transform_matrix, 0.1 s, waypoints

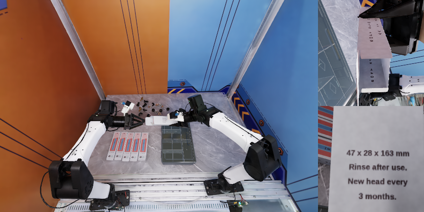R 314 -58 226, 25 80 -54, 92 -3 38, 48. L 291 106 276, 6 -95 -29, -36 -30 88, 47. Camera -123 35 847, 67 -4 -74, -10 -99 -3
right matrix: -0.291 0.923 0.251 0.314 0.597 -0.030 0.802 -0.058 0.748 0.383 -0.543 0.226; gripper: 0.048
left matrix: 0.931 -0.360 0.063 0.291 -0.050 -0.297 -0.954 0.106 0.362 0.884 -0.294 0.276; gripper: 0.047

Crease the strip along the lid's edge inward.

right matrix: -0.292 0.924 0.247 0.314 0.601 -0.024 0.799 -0.058 0.744 0.382 -0.548 0.226; gripper: 0.036
left matrix: 0.926 -0.359 0.118 0.299 -0.016 -0.347 -0.938 0.101 0.378 0.866 -0.327 0.273
